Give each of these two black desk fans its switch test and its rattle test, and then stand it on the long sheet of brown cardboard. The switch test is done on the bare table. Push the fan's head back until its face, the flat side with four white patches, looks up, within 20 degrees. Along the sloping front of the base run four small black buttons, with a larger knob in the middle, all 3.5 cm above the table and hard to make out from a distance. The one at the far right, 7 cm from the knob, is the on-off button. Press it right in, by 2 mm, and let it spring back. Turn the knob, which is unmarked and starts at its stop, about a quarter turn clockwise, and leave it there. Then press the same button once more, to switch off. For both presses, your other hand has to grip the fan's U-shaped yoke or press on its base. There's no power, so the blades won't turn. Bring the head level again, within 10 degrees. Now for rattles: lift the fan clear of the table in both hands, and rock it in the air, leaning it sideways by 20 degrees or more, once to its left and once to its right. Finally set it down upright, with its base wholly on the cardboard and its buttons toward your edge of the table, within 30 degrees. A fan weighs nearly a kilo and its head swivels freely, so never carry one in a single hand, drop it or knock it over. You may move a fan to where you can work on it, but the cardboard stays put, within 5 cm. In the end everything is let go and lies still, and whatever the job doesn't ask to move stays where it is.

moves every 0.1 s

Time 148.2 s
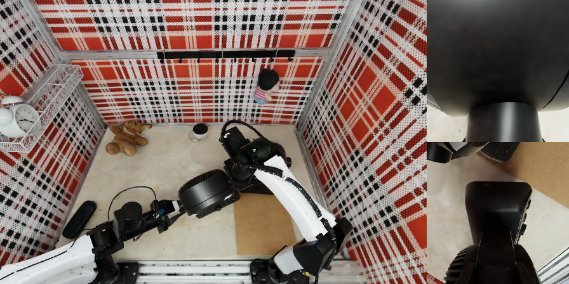C552 R517665337484596523542528414035 L471679321580537547539528412035

R508519490486503530490 L497502490482511534490
R506520489486503531490 L497499490482511534490
R505520488486503531490 L496497489481511534490
R504519485486504531490 L497494489481512533490
R504517484486504531490 L497489488481512533490
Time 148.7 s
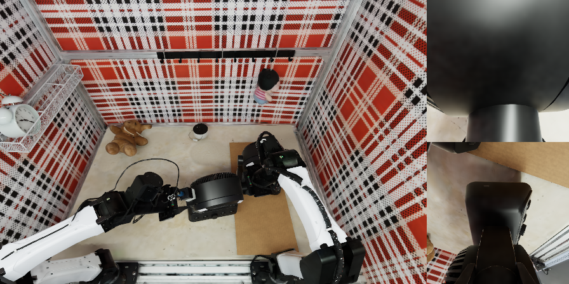C552 R526676333456589512521523405035 L476671322566569529518523404035

R503515484486505529490 L500485490482512530490
R503514483487505528490 L502482491483511527490
R502513483488505523490 L507479495487509520490
R502512483489505520490 L512476498491507514490
R498506485492502514490 L505481493493504508490
